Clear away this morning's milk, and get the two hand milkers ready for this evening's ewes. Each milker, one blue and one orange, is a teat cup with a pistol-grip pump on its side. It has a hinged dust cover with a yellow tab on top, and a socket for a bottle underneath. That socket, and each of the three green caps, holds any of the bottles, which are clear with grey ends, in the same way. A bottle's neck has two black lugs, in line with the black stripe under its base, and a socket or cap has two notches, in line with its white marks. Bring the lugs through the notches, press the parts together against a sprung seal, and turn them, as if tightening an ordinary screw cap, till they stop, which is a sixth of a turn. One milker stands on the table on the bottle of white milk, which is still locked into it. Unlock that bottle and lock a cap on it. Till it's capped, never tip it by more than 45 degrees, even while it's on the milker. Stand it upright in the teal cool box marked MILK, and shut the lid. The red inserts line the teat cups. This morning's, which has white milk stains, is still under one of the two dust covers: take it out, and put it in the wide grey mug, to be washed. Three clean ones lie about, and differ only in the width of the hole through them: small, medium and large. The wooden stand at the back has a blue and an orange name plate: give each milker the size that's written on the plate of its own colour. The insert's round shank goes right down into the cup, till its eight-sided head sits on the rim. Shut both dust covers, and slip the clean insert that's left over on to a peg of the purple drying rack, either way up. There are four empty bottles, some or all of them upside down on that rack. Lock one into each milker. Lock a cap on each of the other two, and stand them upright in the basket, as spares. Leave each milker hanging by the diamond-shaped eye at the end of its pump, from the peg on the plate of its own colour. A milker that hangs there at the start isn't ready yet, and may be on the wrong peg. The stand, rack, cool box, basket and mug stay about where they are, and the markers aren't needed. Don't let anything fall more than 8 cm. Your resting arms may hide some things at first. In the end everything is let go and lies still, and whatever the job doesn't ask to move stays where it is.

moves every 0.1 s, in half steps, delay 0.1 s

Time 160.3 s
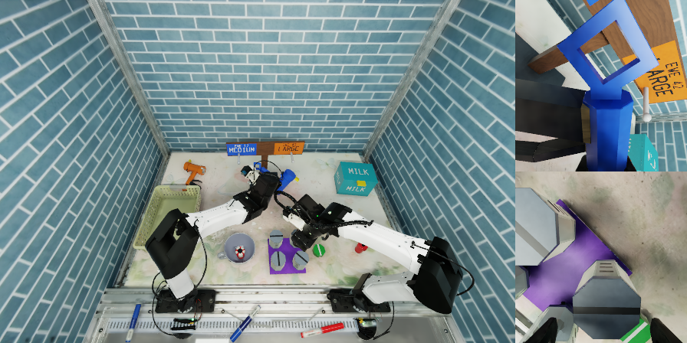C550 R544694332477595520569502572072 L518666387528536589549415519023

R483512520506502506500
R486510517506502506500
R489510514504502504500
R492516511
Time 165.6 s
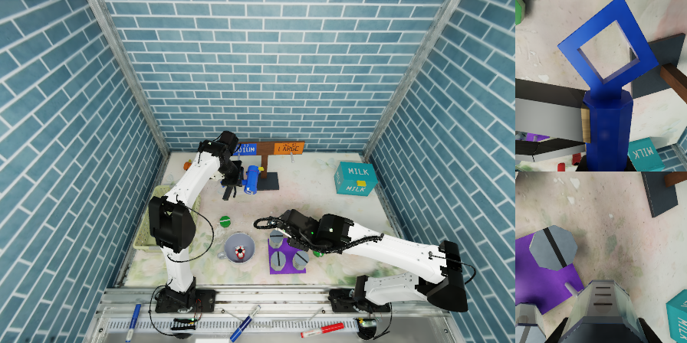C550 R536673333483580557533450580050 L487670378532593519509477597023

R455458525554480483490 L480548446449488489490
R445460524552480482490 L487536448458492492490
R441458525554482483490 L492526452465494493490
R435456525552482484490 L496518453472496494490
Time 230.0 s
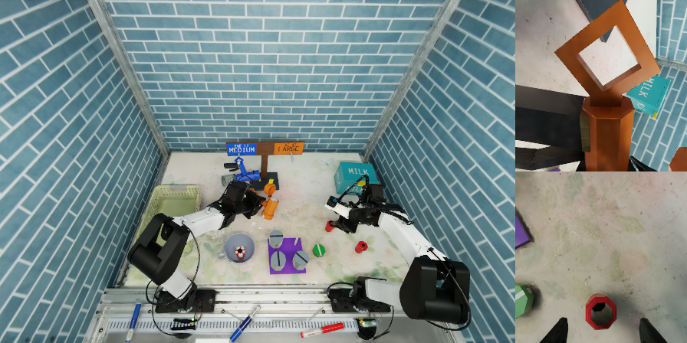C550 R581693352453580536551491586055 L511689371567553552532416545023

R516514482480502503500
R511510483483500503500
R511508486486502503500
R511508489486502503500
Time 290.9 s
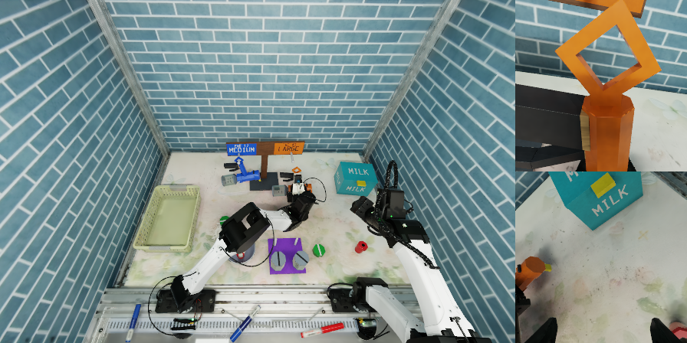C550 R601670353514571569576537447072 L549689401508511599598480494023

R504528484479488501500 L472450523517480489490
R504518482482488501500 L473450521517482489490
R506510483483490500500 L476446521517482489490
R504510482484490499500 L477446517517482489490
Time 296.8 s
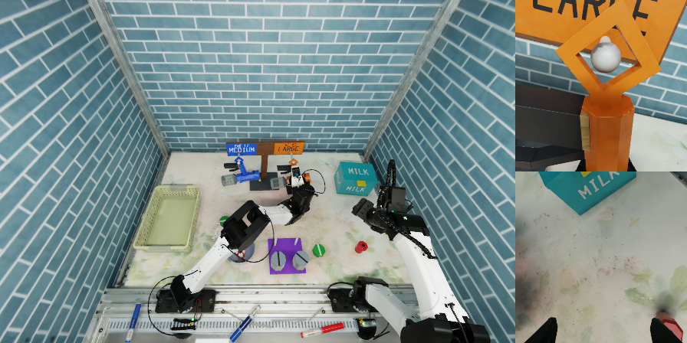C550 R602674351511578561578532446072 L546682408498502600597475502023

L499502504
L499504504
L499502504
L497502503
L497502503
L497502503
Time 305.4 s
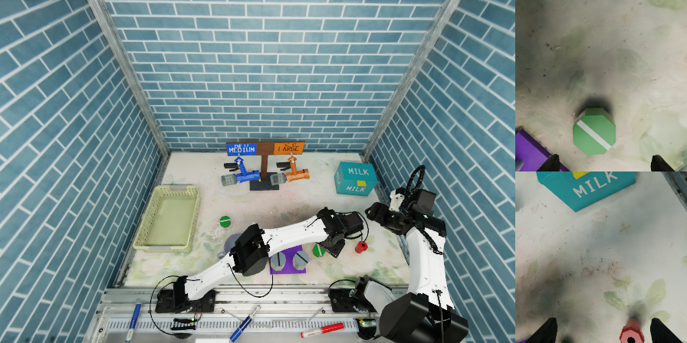C550 R613674348500578562586531460072 L570699331522596515577492436067

L469526477494500517500
L472526480494500517500
L476520484496498513500
L484514493497498508500
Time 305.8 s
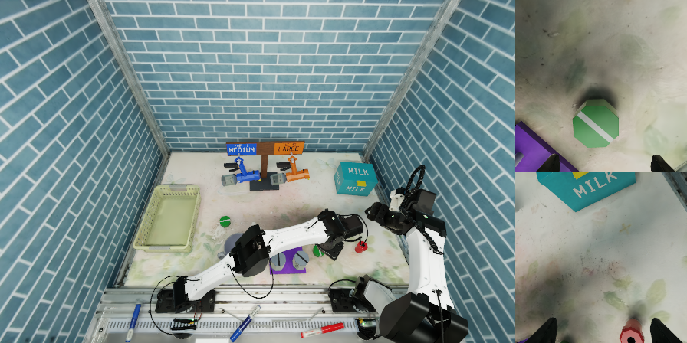C550 R613674348500578562586531460072 L568701329518598513576495436067

L492508500
L497502503
hold
hold
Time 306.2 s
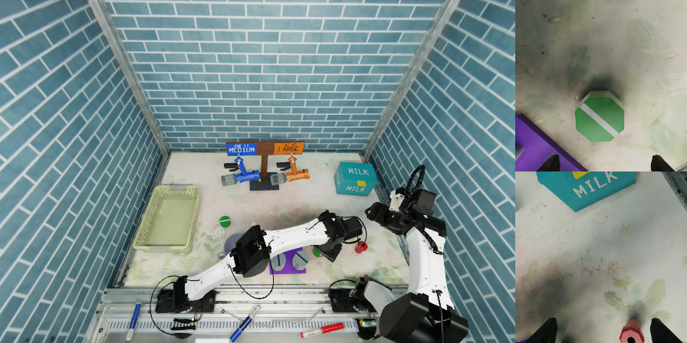C550 R613674348500578562586531460072 L566702328514598512577497436067

L503498503
L503498503
L503496503
L503498503
L503498503
L504498501
L504498501
L503498500
L504498501
L503498500
L501498501
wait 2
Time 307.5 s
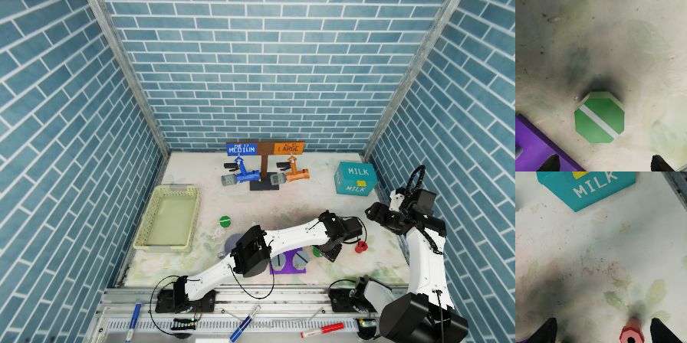C550 R613674348500578562586531460072 L566702328515598512577497436067

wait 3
L501504507501498499500
L503510514
L504524518501496499500
L504538518
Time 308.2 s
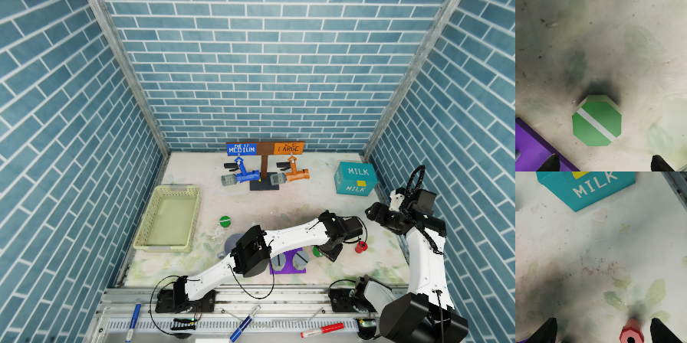C550 R613674348500578562586531460072 L567702329516598513577496436067

L501552518
L499556518
L497552514
L500536511
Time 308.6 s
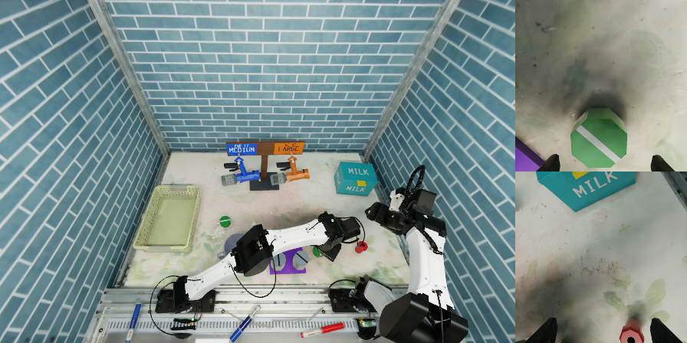C550 R613674348500578562586531460072 L568708330516598513578496437067

L500530508
L499528507
L494532506
L493530507500500506500
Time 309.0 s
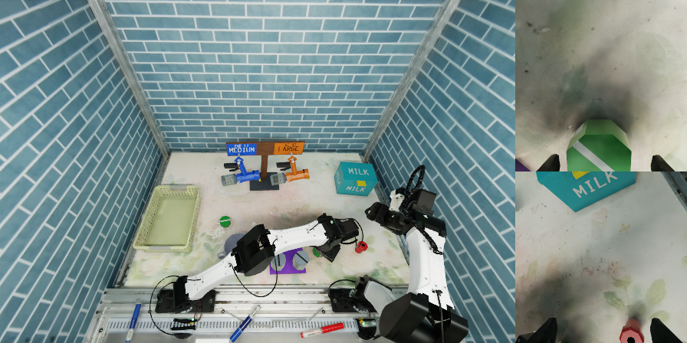C550 R613674348500578562586531460072 L568711331517598513578495438067

L494526506
L494524508
L496518507
L496514507
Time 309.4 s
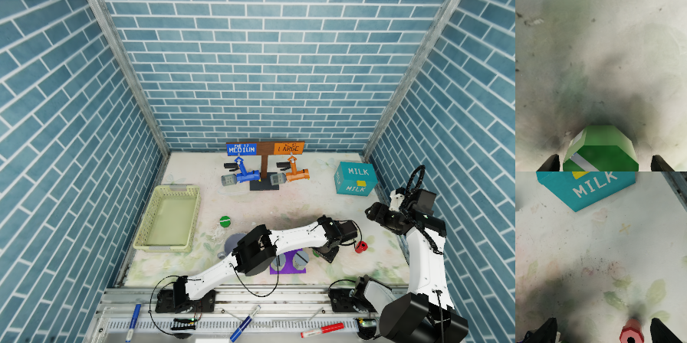C550 R613674348500578562586531460072 L568714331516598513578496438067

L493514507
L492514506
L492514506
L492514506
L492512506
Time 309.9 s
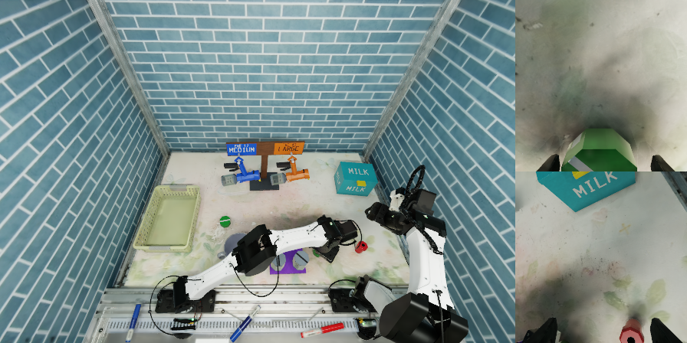C550 R613674348500578562586531460072 L568714331516598513578496438067

L493510504
L494506503
hold
hold
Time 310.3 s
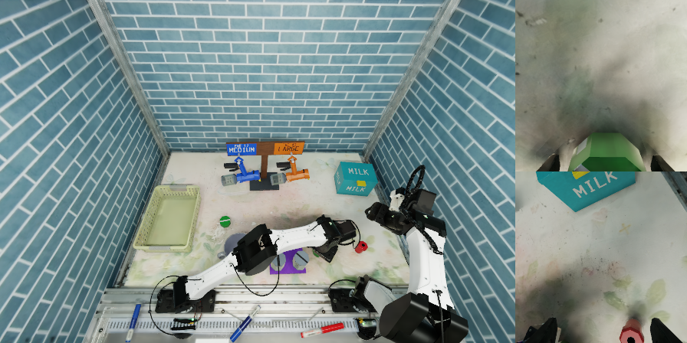C550 R613674348500578562586531460072 L567715332515598513579497438067

L500500500500500500460
L500500500500500500460
L500500500500500500460
L500500500500500500460
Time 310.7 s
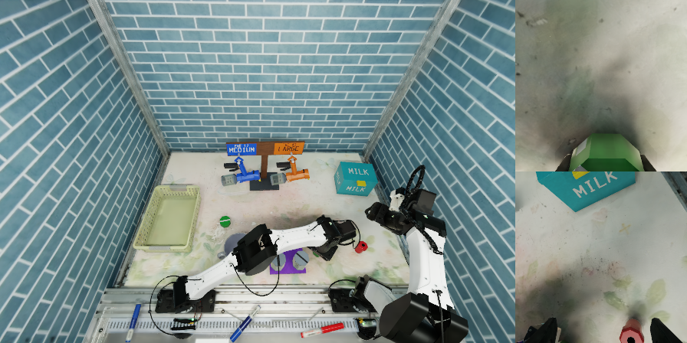C550 R613674348500578562586531460072 L567715332514598513578497438046

L500500500500500500460
L500500500500500500460
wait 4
L494490497499500504490
L489480494497500506490
R501500499 L490454507499496501490
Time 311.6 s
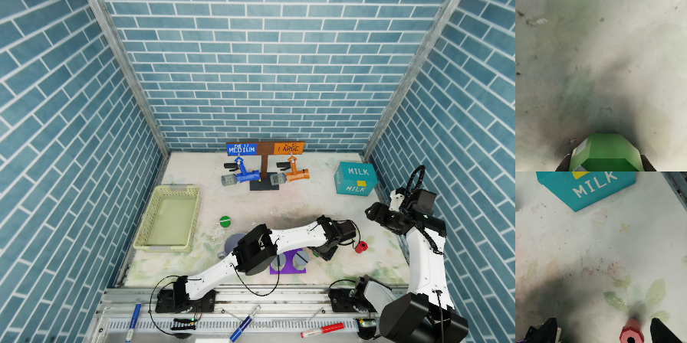C550 R613674348500578562586531460072 L567715332514598513578497438046

R504502499497504500500 L494432520500494497490
R496506490493508501500 L496420547501488490490
R487510482489514500500 L493420566503484486490
R483512477484516501500 L487438566503482489490
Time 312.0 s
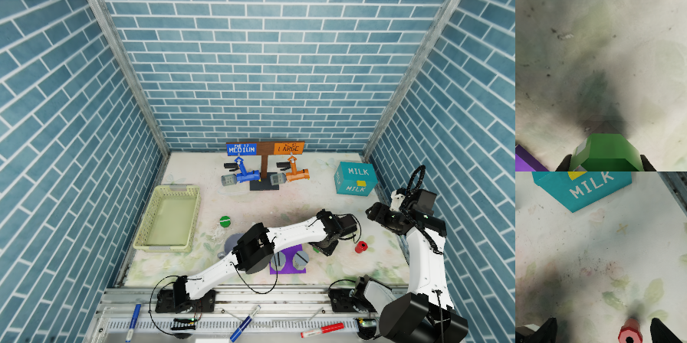C550 R613674348502579561586530458072 L566709336515598514580497440046

R462514467483516503500 L482438569503482489490
R448520459479518504500 L486430568504482484490
R436522453476518504500 L486430568506482483490
R431528448473520507500 L480428571504480482490
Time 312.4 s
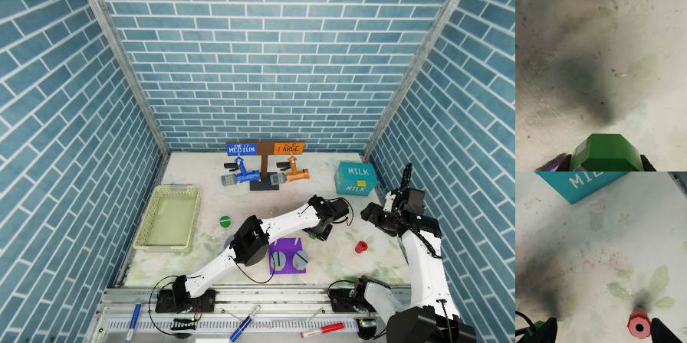C550 R606674346504582558584528454072 L562705348516597516585495448046

R431532445469520508500 L480416576507478479490
R429534443470520507500 L483404576507478476490
R429532443470520507500 L483394574510478473490
R431528445472520506500 L482390569510478473490
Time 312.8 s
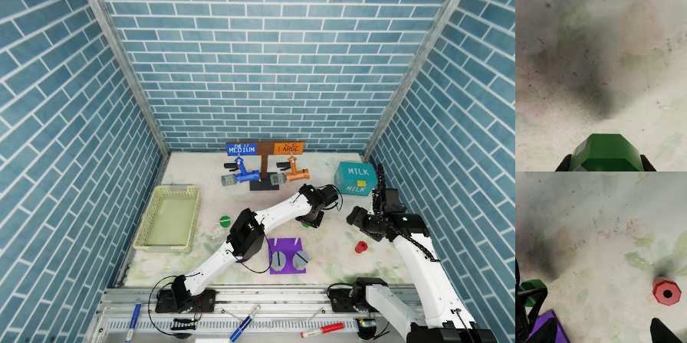C550 R592677341501587549582527450072 L556702360516597519590493457046

R434526448472520503500 L476394566508478475490
R462520459477518500500 L490404544508484475490
R462514462479518499500 L487398544508484475490
R458514460479516499500 L484398544508484475490
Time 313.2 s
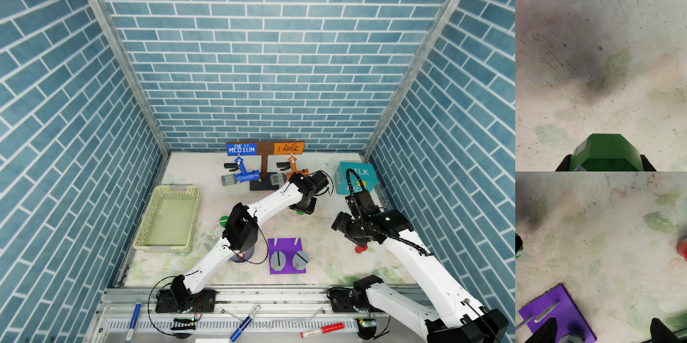C550 R580680335499592539581524446072 L551697371518596523594490466046

R436514453477508497500 L479394555508480472490
R458514460480510497500 L487398541510484473490
R462514459480512494500 L480394545510482473490
R458514458479512493500 L477388545511482472490
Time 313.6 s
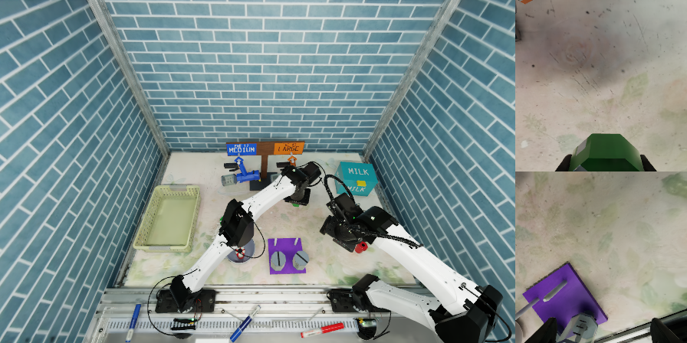C550 R569681331497595532580521444072 L546693378520594526596487474046

R441516449476506493500 L475384551513482470490
R460514458479506493500 L483390540513486470490
R462514456479508493500 L479384544514484469490
R456514451476506493500 L477382545514482469490
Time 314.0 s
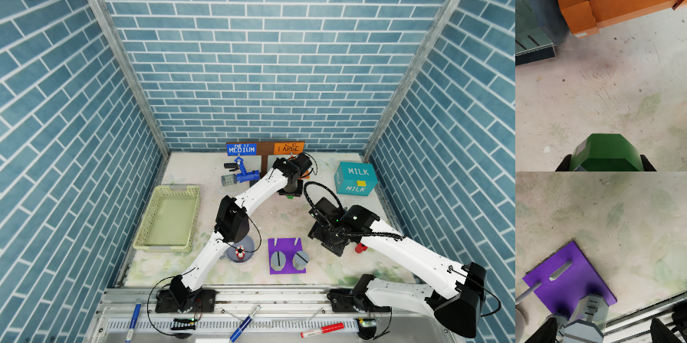C550 R559682326497597524580517443072 L539689386521593530597483482046

R439518442472500494500 L472384548514480469490
R459516451476502493500 L482398538514484472490
R469516458479502493500 L473394538514484472490
R472514460480502492500 L470384538516484470490
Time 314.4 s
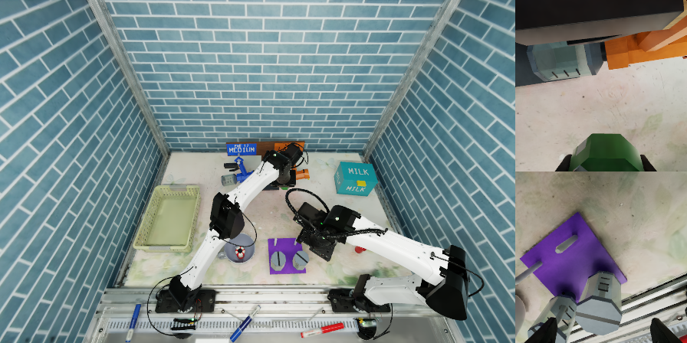C550 R549684321497599516581512443072 L533683393523591534597479491046

R465514459479498490500 L465378544516482467490
R476514465482498490500 L456374550517478466490
R493512473484498490500 L452370551520476463490
R504508479490498490500 L452366545521478465490
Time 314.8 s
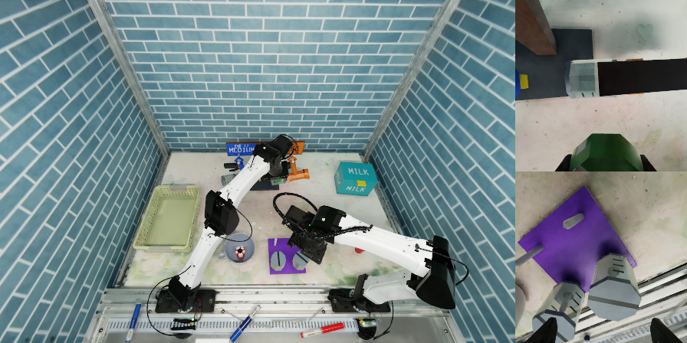C550 R542686318497599510582508443072 L525678400525589538596473500046

R508506480490498490500 L455362540523478463490
R511506480493500490500 L459364538521480462490
R514508483493500490500 L458372537521480462490
R514508483493500490500 L442368547524474462490
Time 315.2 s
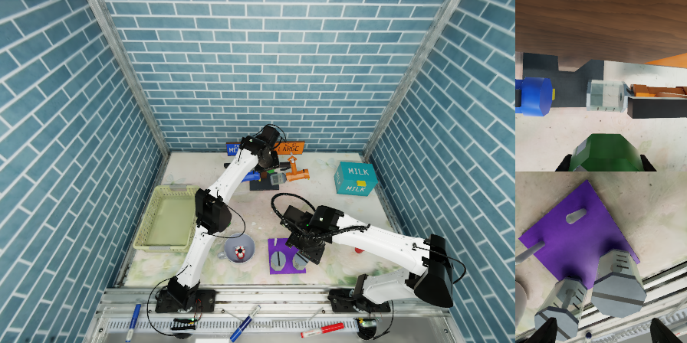C550 R540685317496599509582508443072 L517670405529586542593464508046

R517508483492498489500 L448376547527476467490
R517508483492498489500 L438370554528472466490
R516506484493498490500 L449376540525476466490
R513504487496500493500 L456372524524478462490
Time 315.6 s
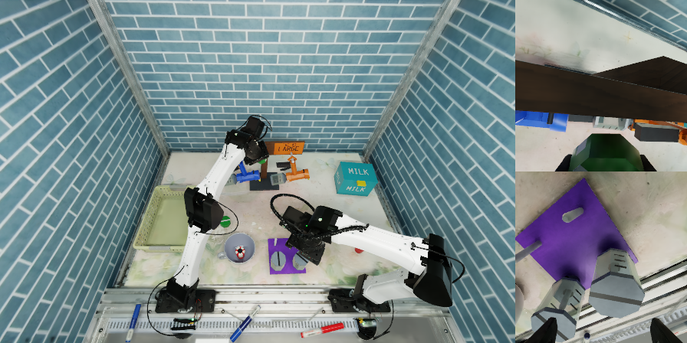C550 R541686317498600508582506443072 L505662412530581551587455520046

R508502492 L459362516525480458490
R507502496 L465358510525484458490
R504502499 L463346508528482452490
L462346504527482448490
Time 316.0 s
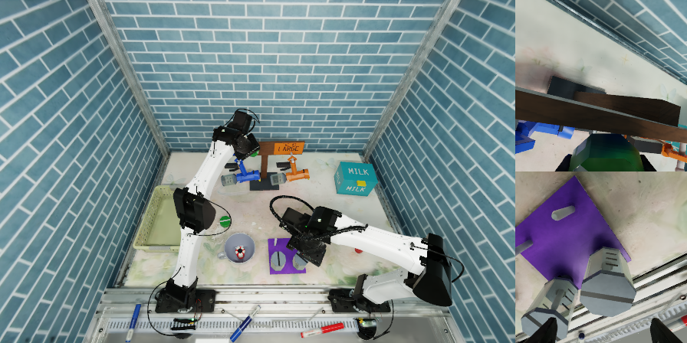C550 R542686315500600507582504443072 L497654415533575557579445528046

L477366500524488453490
L484358490525490449490
L493356479524492445490
L507360456521496439490
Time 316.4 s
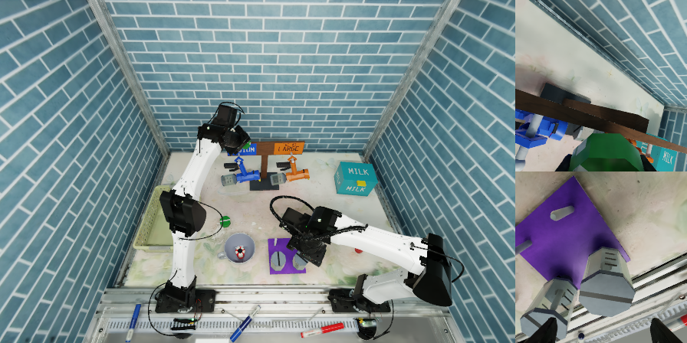C550 R542686315500600507582503443072 L490646415538568563565432534046

L516352445521500434490
L533360428520506435490
L545368418518512436490
L545384432518512448490
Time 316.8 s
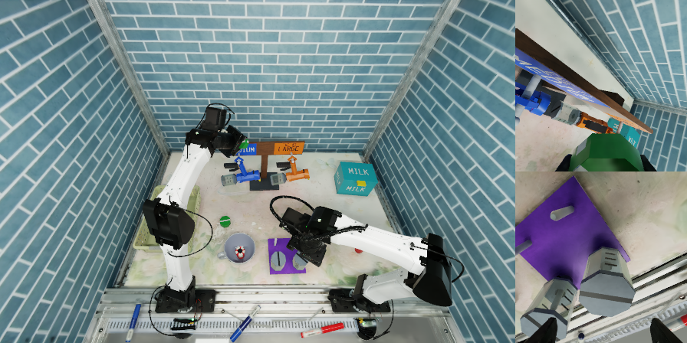C550 R542686315500600506582503443072 L489639407549559564546420538046

L545400429516514450490
L547410422514516452490
L545422415513518456490
L545420407513522459490
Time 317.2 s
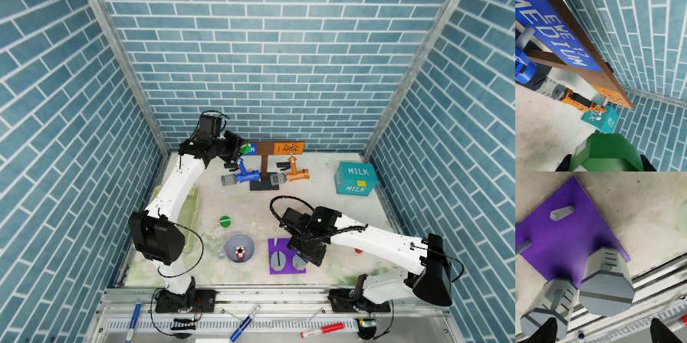C550 R542686315500600506582503443072 L493637397560552562532415541046

L544418405514522460490
L540428401513522462490
L535440397511522463490
L531446398513522465490
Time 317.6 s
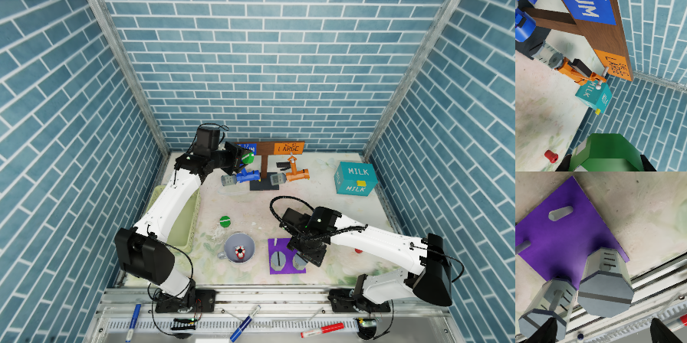C550 R542687315501600506582503443072 L496638384569546556523413543046

L527450400513522467490
L520454401514520469490
L514458401516520470490
L508462404516518473490
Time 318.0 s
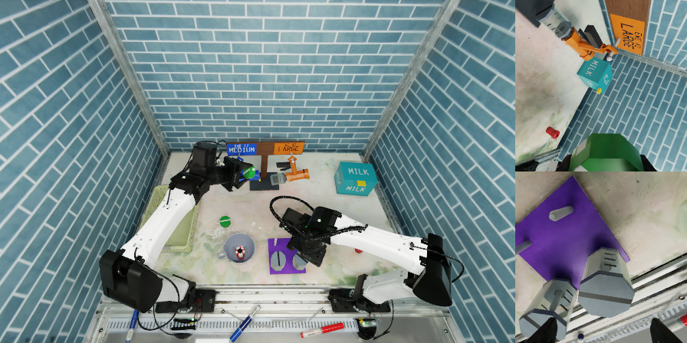C550 R542687315501600506582503443072 L498642370575541551517413545046

L511452432517516477490
L507454442520514480490
L503460449518512482490
L497472446517510483490
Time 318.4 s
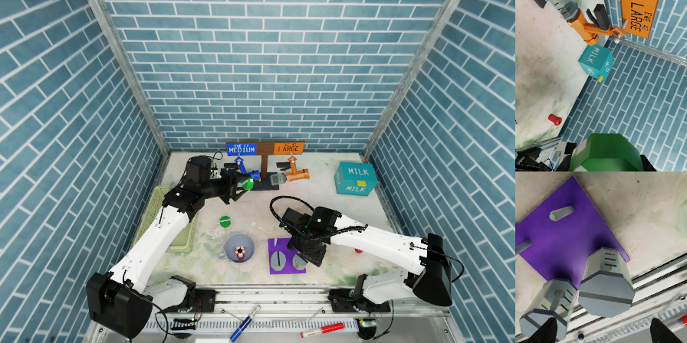C550 R542687315500600506582503443072 L496644361579537549514412545046

L499466451516510484490
L501458459518510484490
L504454467518510484490
L503458472517508486490
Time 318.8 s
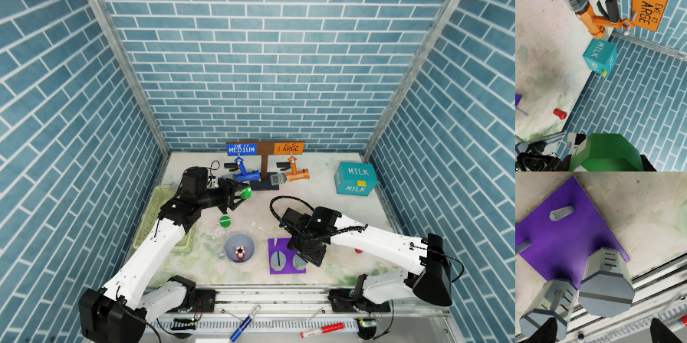C550 R542687315500600506582503443072 L495647354580536548513411544046

L501460476516508487490
L501460476516506487490
L501460476517506489490
L501462476517506489490
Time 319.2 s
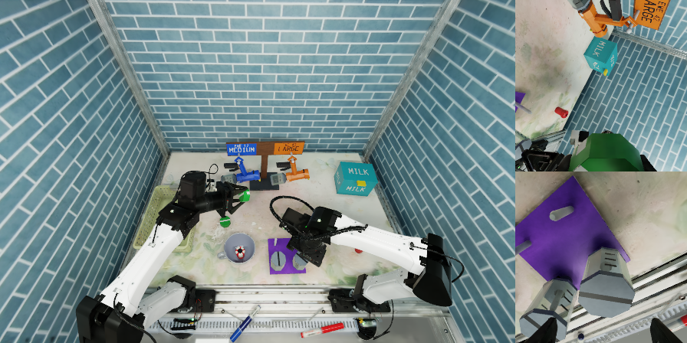C550 R542687315500600506582503443072 L494648352580535548513411544046

L501460479517506489490
L504458484517508489490
L506456489517506489490
L507452490517508489490
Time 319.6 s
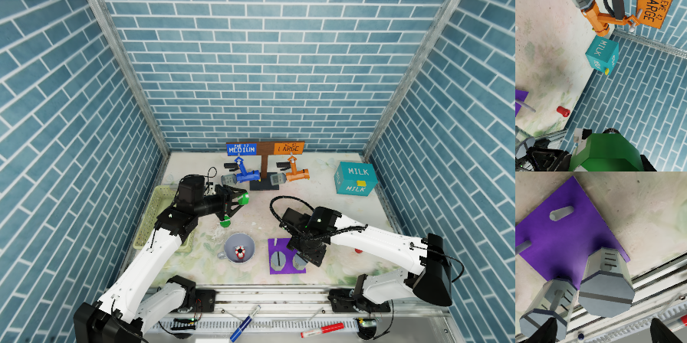C550 R542687315500600506582503443072 L493649350580535549512411544046

L508454489517508489490
L508452489516508487490
L508452489516508487490
L507458490514506489490
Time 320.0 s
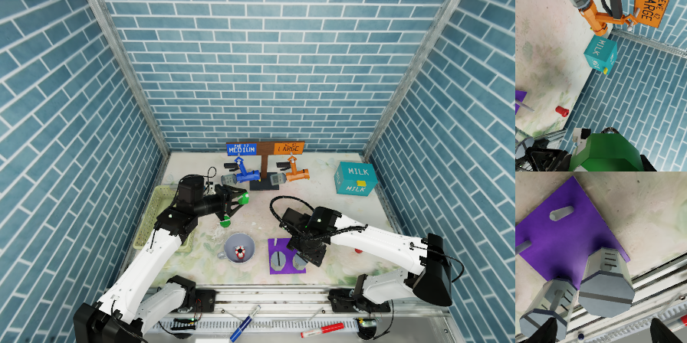C550 R542687315500600506582503443072 L493648350581533549511410542046

L506470494510504493490
L503484497504502496490
L501496501
hold
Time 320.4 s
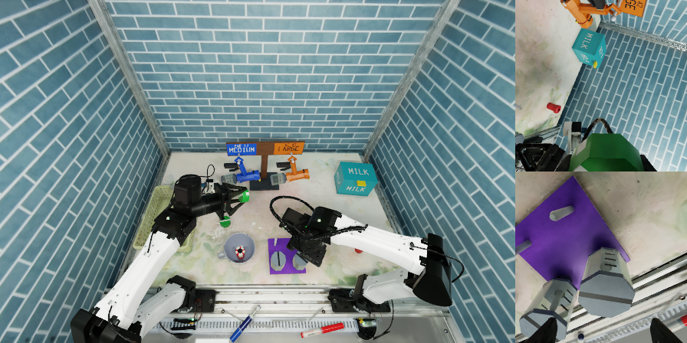C550 R542687315500600506582503443072 L494644349583527548509408537046

hold
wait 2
R499504501500510500500
R497510503501520501500
R497522506501528501500
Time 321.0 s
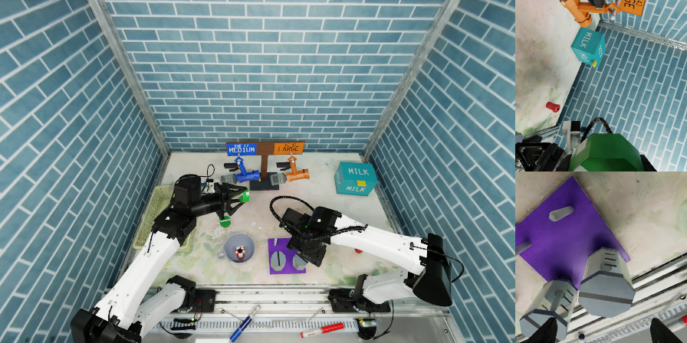C550 R542687315500600506581503442072 L494643349583527548508407537046

R497532508501532501500
R497538508501526501500
R494540508501518501500
R493536507501512501500
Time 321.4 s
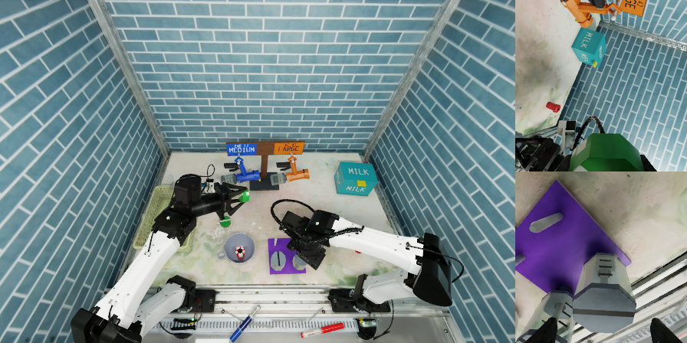C550 R543692315501600506574503432072 L494644349583527548508408537046

R493532507501508501500
R496526507
R497524506
R499522504499502499500
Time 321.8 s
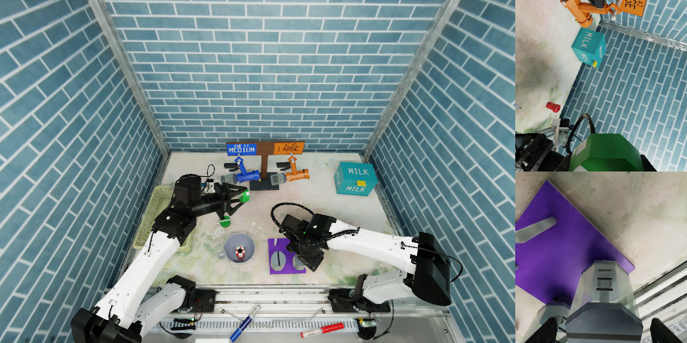C550 R542696316501600506571504430072 L494644349583527548508408537046

R500520503
R503518503
R506518500499502496500
R504514501
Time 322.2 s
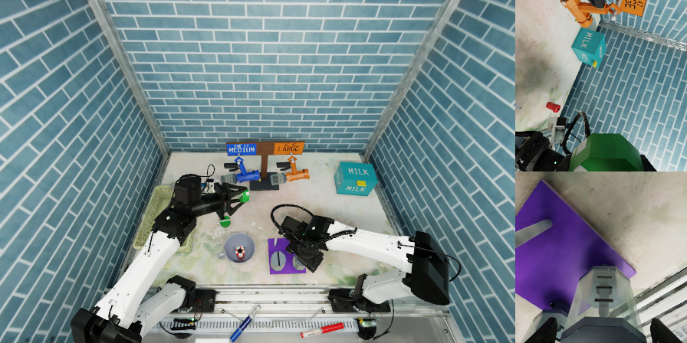C550 R543699315501600506571503430072 L494644349583527548508408537046

R501510501
R500506503
R501506501
R501506501
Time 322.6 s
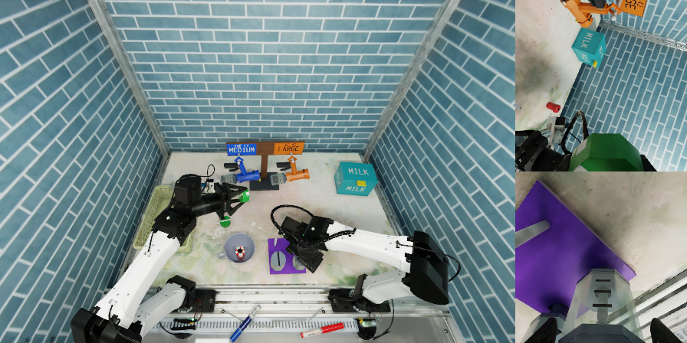C550 R543699315502600506571503430072 L494644349583527548508408537046

R501506501
R501504501
hold
hold
hold
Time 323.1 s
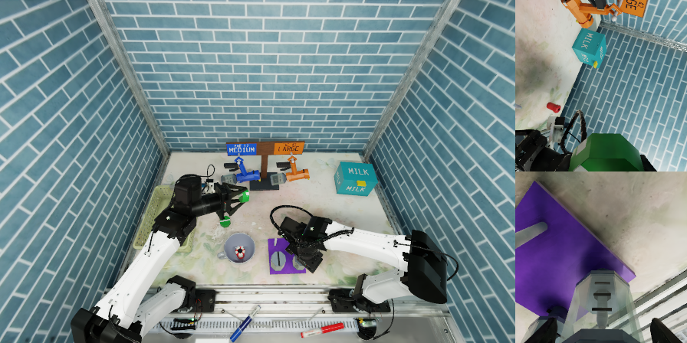C550 R543700315503600505571502429072 L494644350583527548508408538046

R501500501500500500460
R501500501500500500460
R501500501500500500460
R500500500500500500460
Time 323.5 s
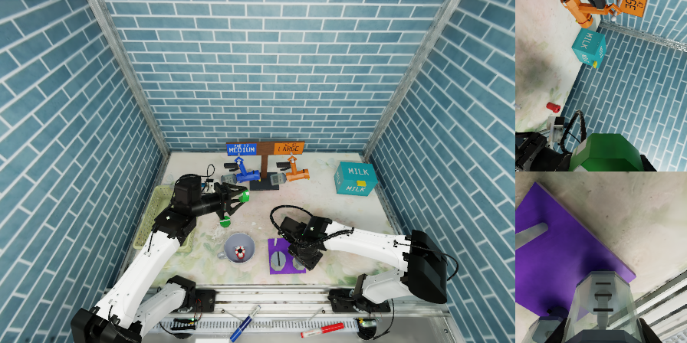C550 R543700316503600506571502429050 L494644350583527548508408538046

R500500500500500500460
R500500500500500500460
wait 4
R507490496497500497490 L510496479500510497490
R513478493497500494490 L517492458497518494490
R514456492496500493490 L524486431497526489490
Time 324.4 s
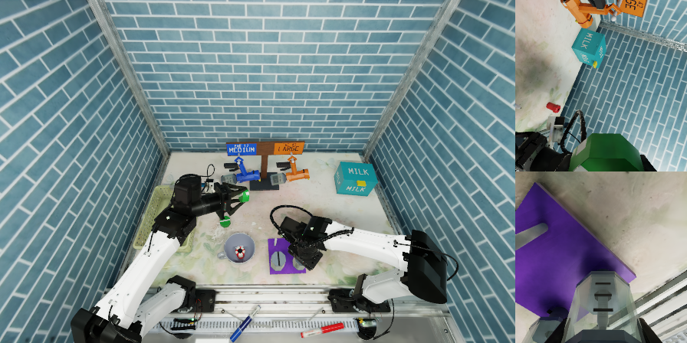C550 R543700316503600505571501429050 L494644349583527548508408538046

R513436493497500494490 L527480408499532484490
R511432492 L527484408497532486490
R510430493 L527496405494534486490
R510424493 L528506407490534487490
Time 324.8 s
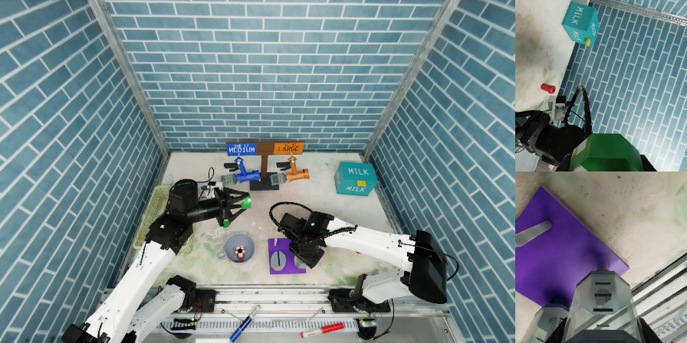C550 R543694315505600504571499429050 L497638339590520539507406532046

R508422494 L527512411489532489490
R508422494500500503490 L527506408493532487490
R507424496 L523502409496532487490
R501430499504498507490 L518506428496526490490
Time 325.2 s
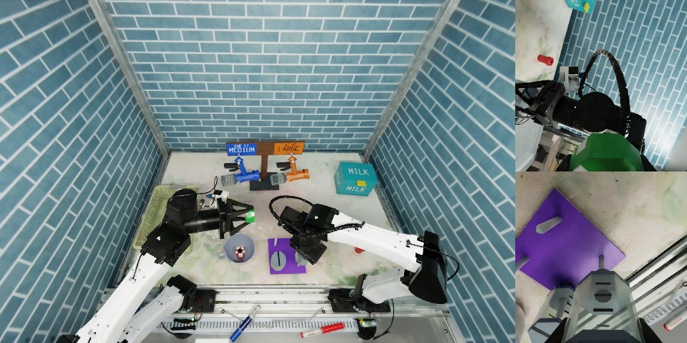C550 R543685316506600504570499429050 L501636326596515525506406533046

R494436500507494510490 L513508450496520493490
R486446503514488517490 L508508475496512496490
R479448507520484523490 L508516486496508499490
R475448508525478531490 L507516490496506499490
